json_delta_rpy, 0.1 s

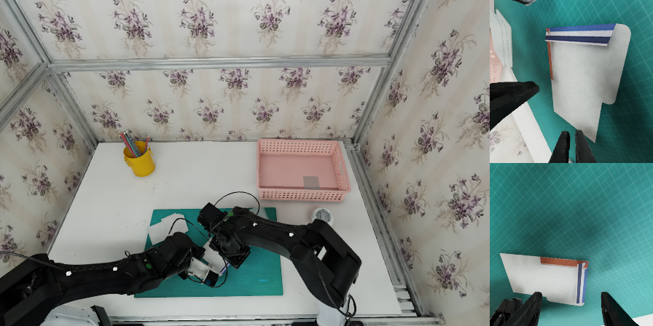R 216 -26 47, 8 10 -99, -62 -78 -13, 55. L 231 61 36, 54 -43 -73, -57 45 -69, 4. Camera -115 -77 881, 64 0 -76, -1 -100 0

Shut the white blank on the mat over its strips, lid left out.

{"right": {"position": {"x": 0.9, "y": 0.9, "z": -2.6}, "rotation": {"roll": 0.2, "pitch": 0.1, "yaw": -0.1}, "grip": 0.64}, "left": {"position": {"x": 0.7, "y": -0.6, "z": -2.6}, "rotation": {"roll": -0.2, "pitch": -0.1, "yaw": -0.1}, "grip": 0.04}}
